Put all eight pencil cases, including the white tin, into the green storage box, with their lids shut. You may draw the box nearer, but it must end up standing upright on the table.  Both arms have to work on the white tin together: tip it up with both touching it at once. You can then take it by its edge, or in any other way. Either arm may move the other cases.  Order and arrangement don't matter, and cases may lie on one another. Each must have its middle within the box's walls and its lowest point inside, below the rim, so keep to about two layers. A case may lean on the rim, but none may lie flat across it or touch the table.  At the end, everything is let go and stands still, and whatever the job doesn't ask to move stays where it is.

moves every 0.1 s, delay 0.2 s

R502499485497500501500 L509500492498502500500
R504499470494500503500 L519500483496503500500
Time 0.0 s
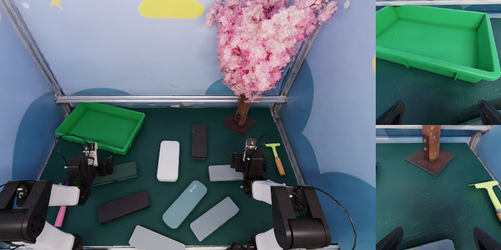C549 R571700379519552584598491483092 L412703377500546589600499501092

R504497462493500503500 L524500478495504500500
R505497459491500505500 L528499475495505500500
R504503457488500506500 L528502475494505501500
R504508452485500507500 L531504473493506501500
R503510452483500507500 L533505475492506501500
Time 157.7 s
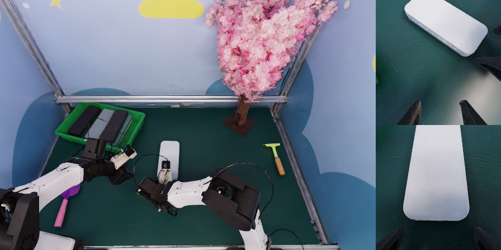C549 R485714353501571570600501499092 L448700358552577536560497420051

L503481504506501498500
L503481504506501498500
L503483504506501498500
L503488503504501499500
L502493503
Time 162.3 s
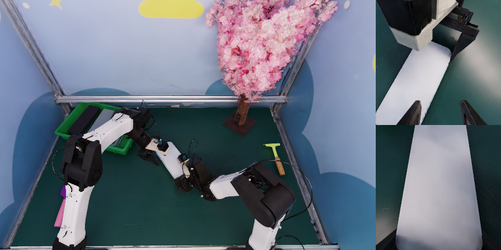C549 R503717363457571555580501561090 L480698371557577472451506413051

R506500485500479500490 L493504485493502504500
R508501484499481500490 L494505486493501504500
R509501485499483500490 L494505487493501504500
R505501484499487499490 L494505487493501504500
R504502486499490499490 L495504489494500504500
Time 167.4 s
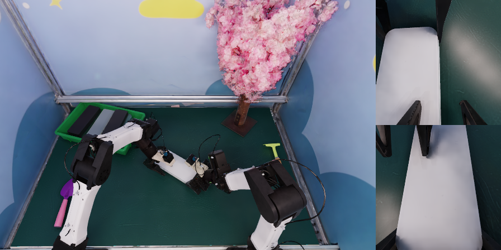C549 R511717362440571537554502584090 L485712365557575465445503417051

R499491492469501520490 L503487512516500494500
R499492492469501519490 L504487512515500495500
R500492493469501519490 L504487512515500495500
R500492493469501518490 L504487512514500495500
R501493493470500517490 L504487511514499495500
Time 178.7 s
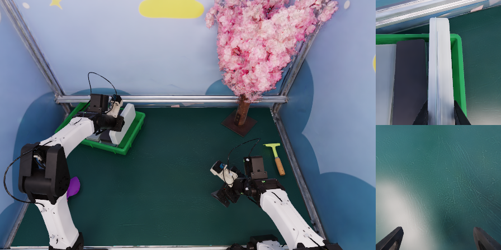C549 R536696342445575537556500583092 L430687413516576563597501474026

L506525503
L505524503
L504524501
L504523501
L504521501
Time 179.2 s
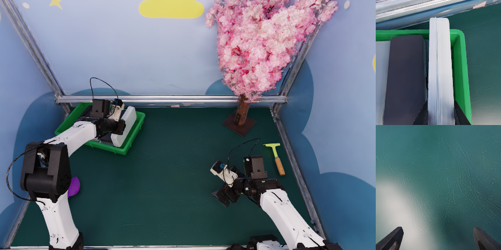C549 R536696342445575537556500583092 L430693413516575564597501474026

L504520500
L504519499498501500490
L504518499497501500490
L504516499
L505514499
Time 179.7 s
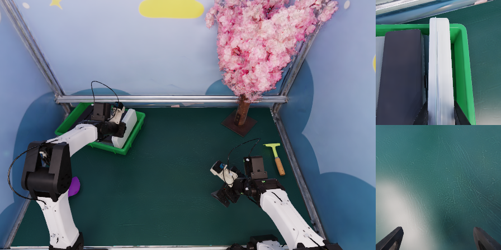C549 R536696342445575537556500583092 L430697413516575564597501474026

L505513499
L504513499
L504513499
L503512499
L503508499
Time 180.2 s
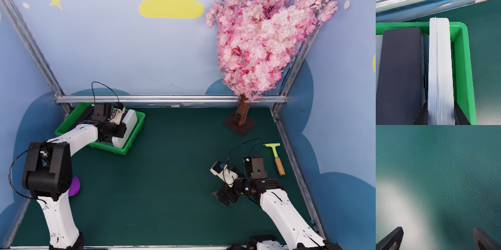C549 R536696342445575537556500583092 L430698413516576563597501474026

L503503500
L503500500
L502500500
hold
hold
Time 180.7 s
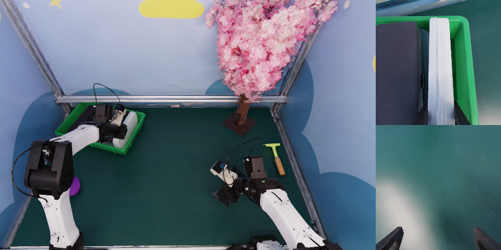C549 R536696342445575537556500583092 L431701413516577562597500474026

L500500500500500500518
L500500500500500500518
L500500500500500500512
hold
L500502498
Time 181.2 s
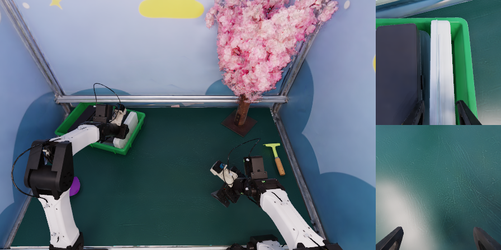C549 R536696342445575537556500583092 L431700413517576563597500474043

L500502498
L500502498
L500502498
L499488492498501500500
L498474486497501500500
L492457472
L485438463
L484438459505501500500
L483457458504500500500
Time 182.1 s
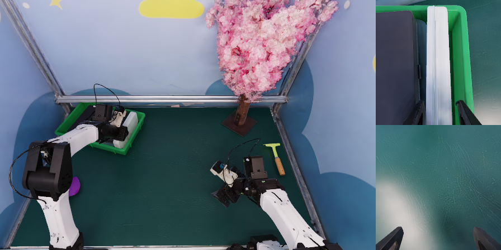C549 R536696342445575537556500583092 L431698408517580558596499473043

L485482461
L488495468
L490495476
L491489481
L492486484
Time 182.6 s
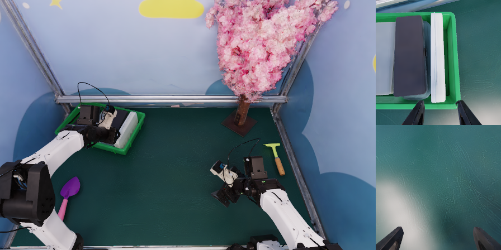C549 R536696342445575537556500583092 L427686394518578560596499473043

L492486486
L493488487
L493489487
L493490487
L493490487
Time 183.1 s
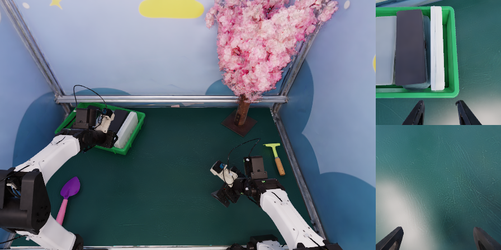C549 R536696342445575537556500583092 L426685390518578560596499473043

L493490490
L494490492
L495490495
L495491496
L495491496
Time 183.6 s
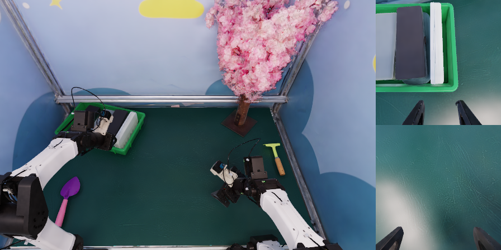C549 R536696342445575537556500583092 L425685387518578560596499473043

L495491496
L496492496
L498495497
hold
hold
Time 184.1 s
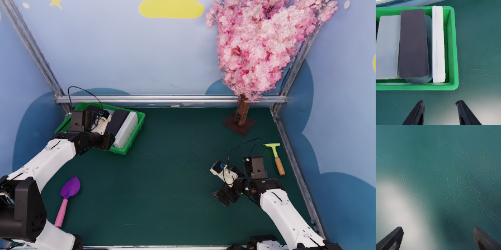C549 R536696342445575537556500583092 L424682386517577562596500473043

hold
hold
hold
hold
hold
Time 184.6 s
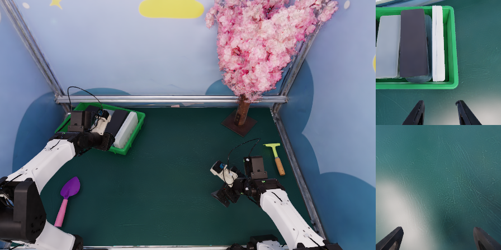C549 R536696342445575537556500583092 L424682386517577561596500473043

hold
hold
hold
hold
hold
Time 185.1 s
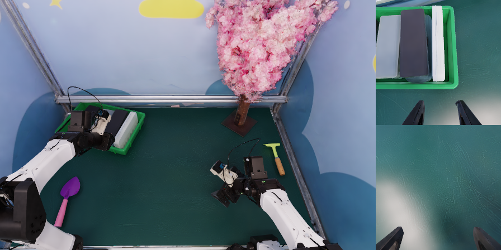C549 R536696342445575537556500583092 L424682386517577561596500473043

hold
hold
hold
hold
hold
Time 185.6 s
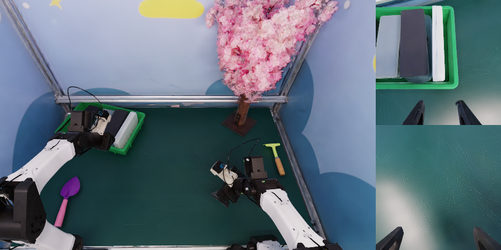C549 R536696342445575537556500583092 L424682386517577561596500473043

done
